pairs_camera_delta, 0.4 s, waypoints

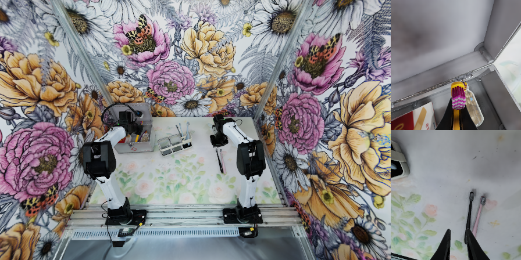R 133 104 953, -13 56 81, 98 -5 19, 24. L -384 -15 1020, 10 -5 99, 95 32 -8, 8. Camera 902, 0 -65 -76

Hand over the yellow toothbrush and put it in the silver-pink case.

R: position x=+20 y=+20 z=+14 rotation rx=-7.1 ry=+5.2 rz=-2.0 grip=+1 | L: position x=-2 y=+16 z=+16 rotation rx=-1.4 ry=-1.5 rz=+0.7 grip=-8
